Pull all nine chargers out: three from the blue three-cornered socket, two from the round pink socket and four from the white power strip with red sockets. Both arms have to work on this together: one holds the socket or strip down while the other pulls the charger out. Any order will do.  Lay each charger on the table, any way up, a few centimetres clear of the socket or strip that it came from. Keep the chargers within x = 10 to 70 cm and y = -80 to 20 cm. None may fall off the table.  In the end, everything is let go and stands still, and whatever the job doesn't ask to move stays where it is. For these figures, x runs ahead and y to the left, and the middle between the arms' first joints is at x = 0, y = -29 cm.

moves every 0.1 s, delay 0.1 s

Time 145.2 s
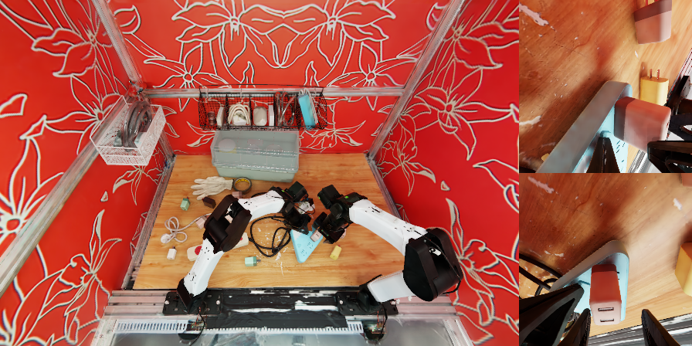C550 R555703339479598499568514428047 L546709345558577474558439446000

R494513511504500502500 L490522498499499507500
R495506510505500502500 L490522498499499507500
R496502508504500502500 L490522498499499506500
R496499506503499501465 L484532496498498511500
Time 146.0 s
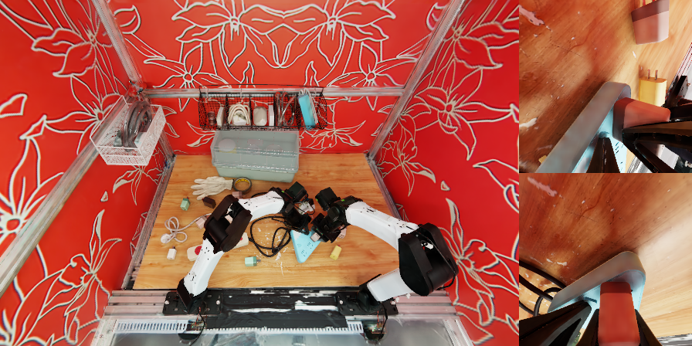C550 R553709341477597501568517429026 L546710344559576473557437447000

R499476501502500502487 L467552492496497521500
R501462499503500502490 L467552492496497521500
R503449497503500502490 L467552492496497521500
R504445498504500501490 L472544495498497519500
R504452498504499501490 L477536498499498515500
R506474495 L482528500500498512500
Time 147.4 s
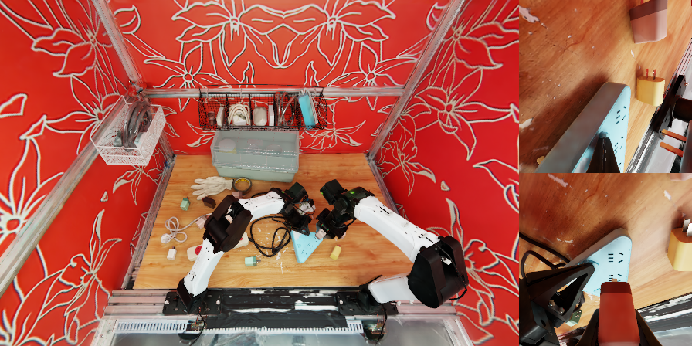C550 R554694338478598499568515428026 L547710344559575472556436447000

R501490506503499501490 L499496505503500500500
R501492505503499501490 L500494505
R501495503 L500494505
R501497501 L500494505
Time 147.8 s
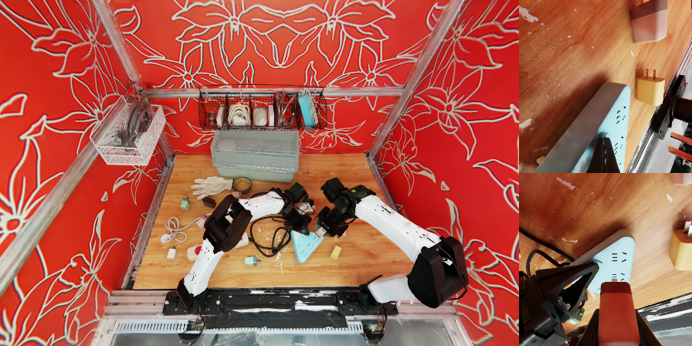C550 R554693339477597501568516429026 L547710344559575472556436447000

R501497501 L500494505
R501496501 L500494505
R500497501 L500494505
R500497501 L500495504
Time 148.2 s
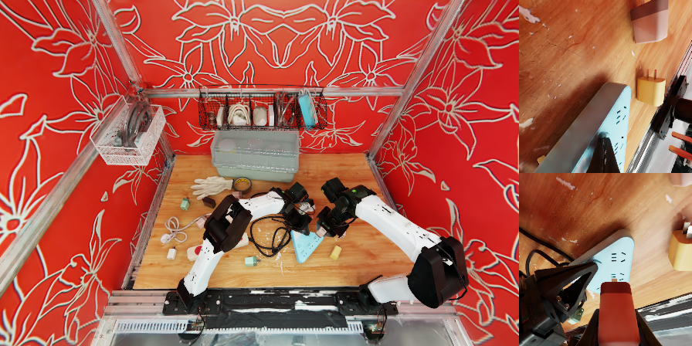C550 R555692339477597501569517429026 L546710344559576473557437447000

R500498501 L501495503
L501495502
L502495501
L502495500
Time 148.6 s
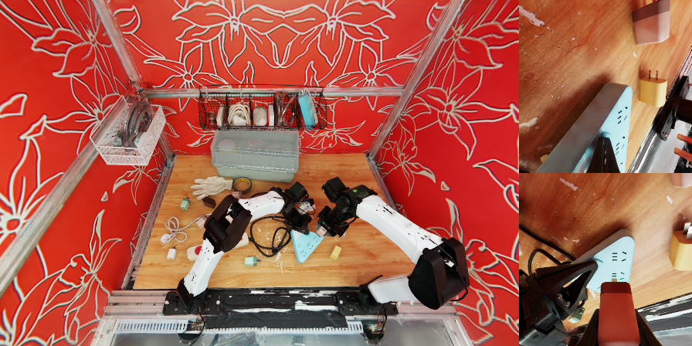C550 R555692339477597501569517430026 L546709345558577474557438446000

L502496500
L501496501
L501496501
L502496500
L502496500
L501496500
L501497501
L501497500
L501497500
L501497500
L501497499
L501497499
L501497499
hold
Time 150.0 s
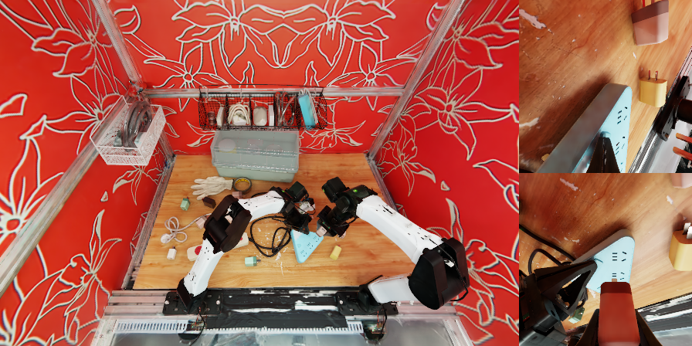C550 R555692339477597502569517430026 L546709345558577474557439446000

hold
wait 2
R513499498503501495490 L500491499
R526498496506502490490 L500483499
R539502493509503485490 L500481500
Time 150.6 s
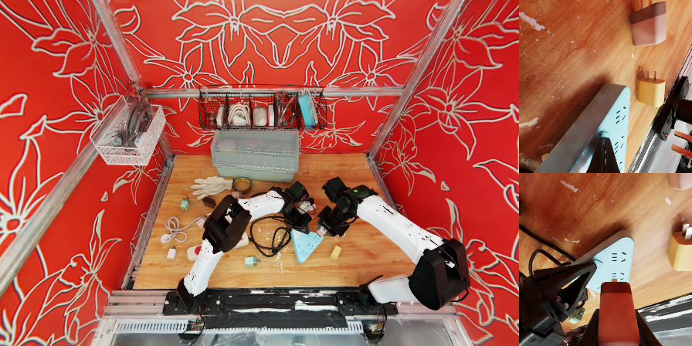C550 R555691339477597502569518430026 L546709345558577475557439445000

R548510489509503481490 L499484499
R541515489506502482490 L498492498
R542518492506502481490 L496493497
R543519494508502479490 L495489498
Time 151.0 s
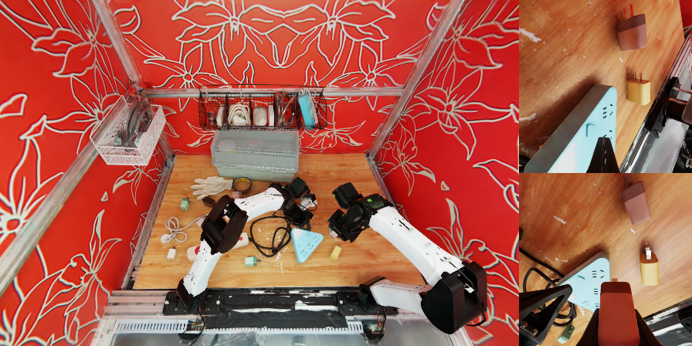C550 R566690337490598514568517429026 L547703346560576476556438444000

R537517496508502482490 L496488499
R538517498510502481490 L495482500
R541517500512502480490 L494478501
R534516501509502483490 L494482501
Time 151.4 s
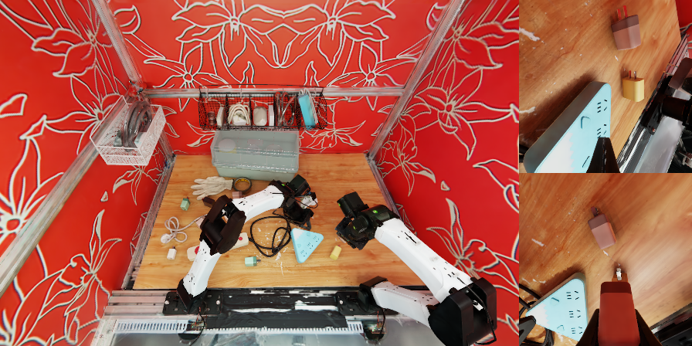C550 R578695333508597522569511428026 L547698345559577475556439445000

R536516501510502482490 L492479502498500500526
R538517503512502480490 L491477501498500501526
R533517502510502483490 L491482501498500501518
R534519502510502482490 L492481500498500501540
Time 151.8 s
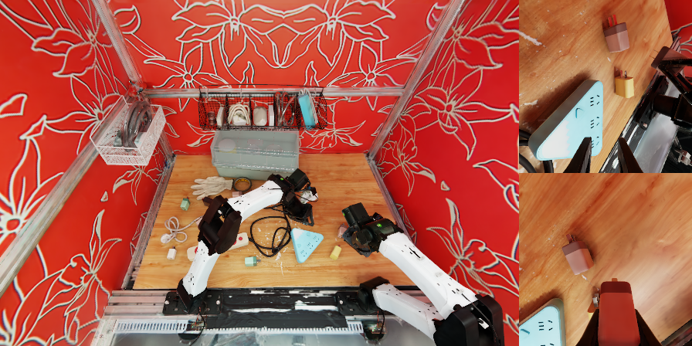C550 R588700331523593530569507428026 L546691346559577476557439445025

R534522505512502481490 L491482499498501501540
R530522504511502483490 L492486499498501501526
R526525505511502483490 L492486500498501501506
R522525509512502484490 L491486499
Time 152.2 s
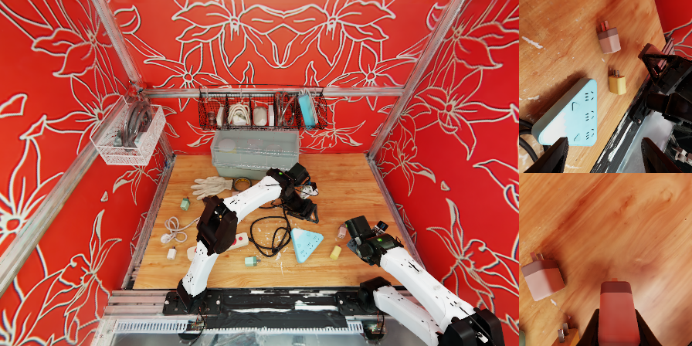C550 R597707329536586536568502427026 L545685347560577476556439445068

R517524508510502487490 L493489500
R511519508508501491490 L494494499
R506509511507501494490 L495500499
R504507509506501496490 L496501499
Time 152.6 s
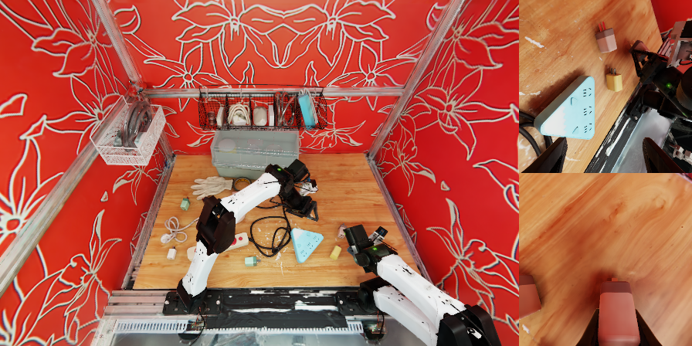C550 R601714330544580541567501426026 L543681347559577475557439445070

R504505506504501496525 L498501500
R504503503502501496525
R504489501501500496519
R503476499500500497500
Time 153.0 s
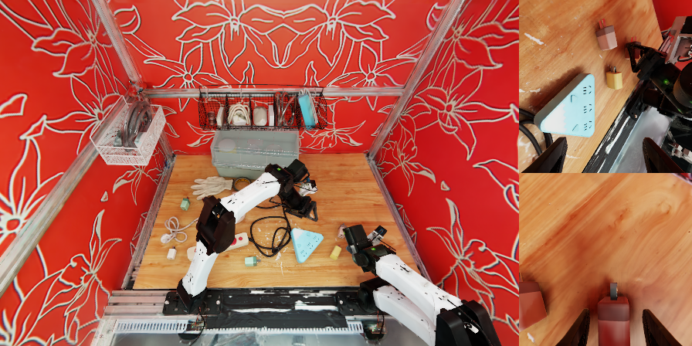C550 R601715332545578543567503426050 L543681347559577475557439445070

R501464497500500497510
R499461495500500497509
R499470489497501496505
R501480486496502496500 L500502500
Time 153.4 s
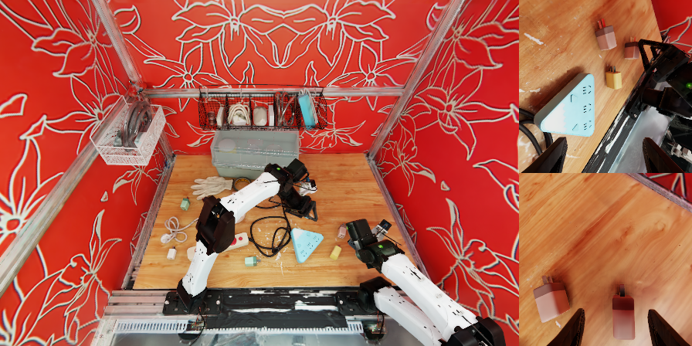C550 R600702333544576548568507427059 L543680347559576474556438445070

R503490487495503496500
R503491490497503496511 L500502500
R502491492498502496511 L500502500
R501489495500502497507
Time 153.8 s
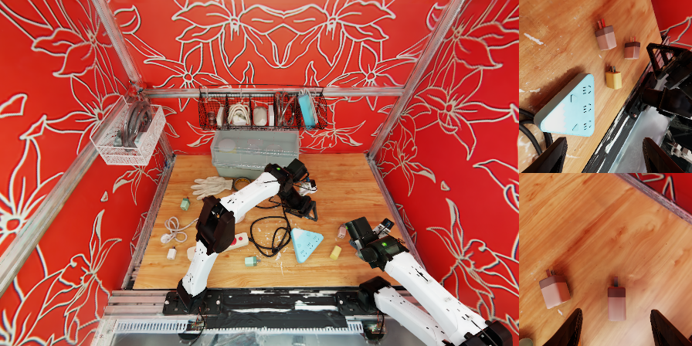C550 R599698330545578545568503427066 L543680347559576474556438445070

R501490496500502497500
R501491496500502497500 L500502500
R501491497501502497500 L500502500
R501491497501502497500
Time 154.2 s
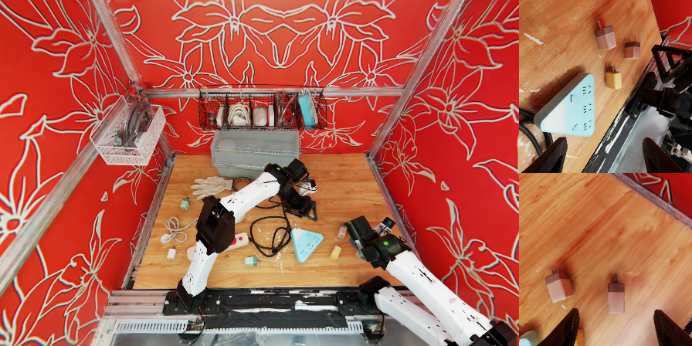C550 R598694329544578545568503427070 L543680347559576474556438445070

R502492498501502497500
R502495499501502497500
R503498500501502497500
R503499500501502497500
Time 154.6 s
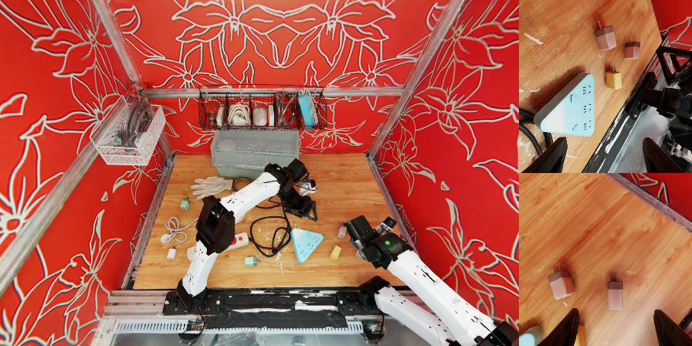C550 R598692328545578544568503426070 L543680347559576474556438445070

R502499501501501497500
R502499501501501497500
R502499501
R502500501
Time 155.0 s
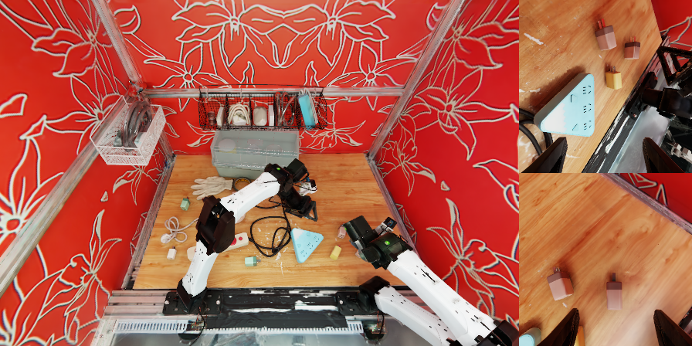C550 R598692328546577545567503426070 L543680347559576474556438445070

hold
hold
hold
hold
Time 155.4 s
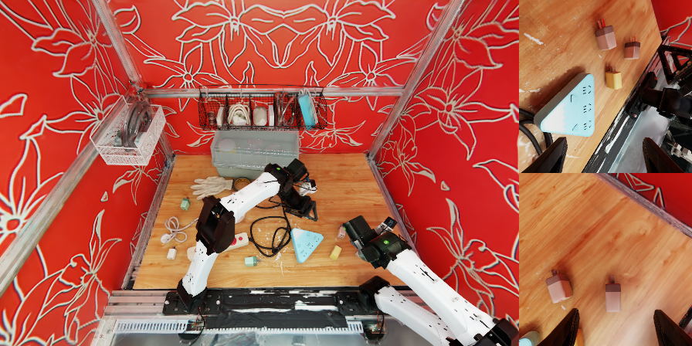C550 R599692329547576544567502426070 L543680347559576474556438445070

hold
hold
hold
hold
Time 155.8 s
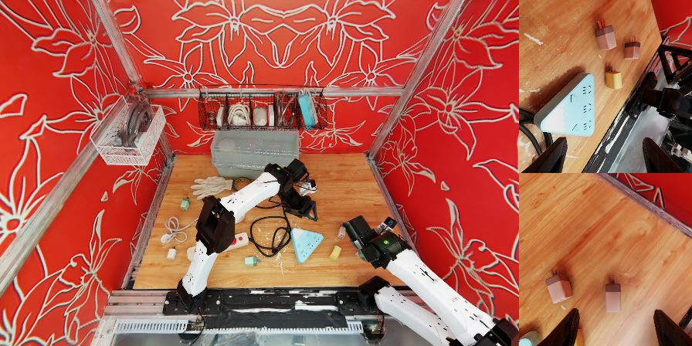C550 R599692329548576544567502426070 L543680347559576474556438445070

hold
hold
hold
hold
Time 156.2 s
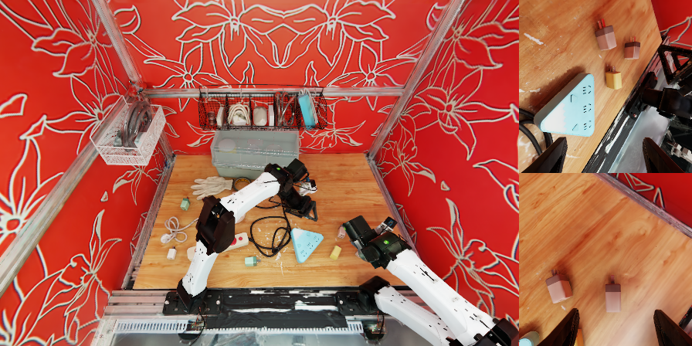C550 R599692329548576544567502426070 L543680347559576474556438445070

hold
hold
hold
hold
